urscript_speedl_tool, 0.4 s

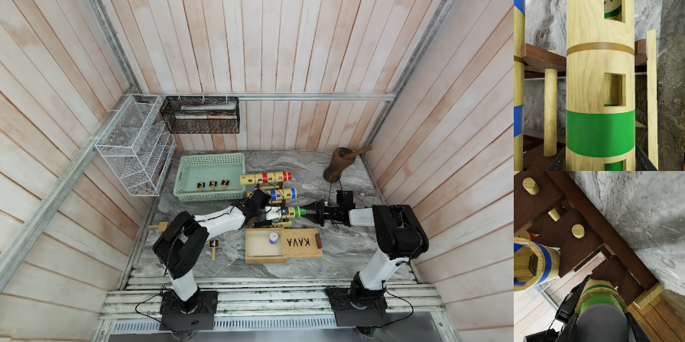R 205 830 449, -91 34 25, 11 76 -64, 35. L 50 831 435, 43 81 41, 10 40 -91, 46. Camera 904, 0 77 63, 100 0 0

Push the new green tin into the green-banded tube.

speedl(in_tool([-0.001, 0.001, 0.001, 0.00, 0.00, 0.00]), a=5) # right
rq_move(192) # right
speedl(in_tool([0.000, 0.000, 0.000, 0.00, 0.00, 0.00]), a=5) # left
rq_move(161) # left
